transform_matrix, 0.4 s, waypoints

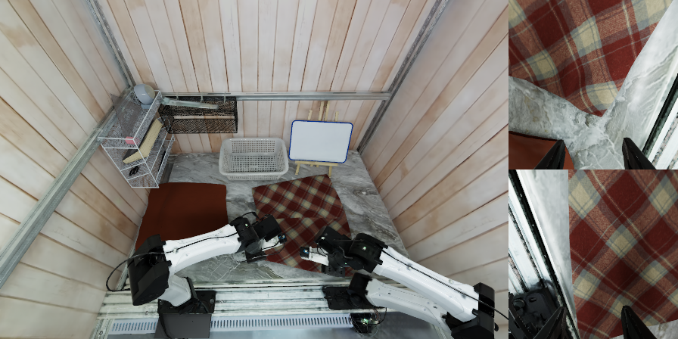R 103 -196 110, 18 11 -98, 96 -22 15, 51. L 153 51 108, 19 -11 -98, -97 -20 -16, 51. Camera -112 58 902, 64 -1 -77, -2 -100 -1
right matrix: 0.201 0.963 0.180 0.103 0.969 -0.223 0.110 -0.196 0.146 0.153 -0.977 0.110; gripper: 0.051
left matrix: 0.177 -0.966 0.186 0.153 -0.973 -0.200 -0.113 0.051 0.146 -0.161 -0.976 0.108; gripper: 0.051

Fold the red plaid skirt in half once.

right matrix: 0.023 1.000 0.001 0.084 1.000 -0.023 -0.005 -0.192 -0.005 0.001 -1.000 0.091; gripper: 0.045
left matrix: -0.020 -1.000 0.001 0.134 -1.000 0.020 0.012 0.044 -0.012 -0.001 -1.000 0.088; gripper: 0.044
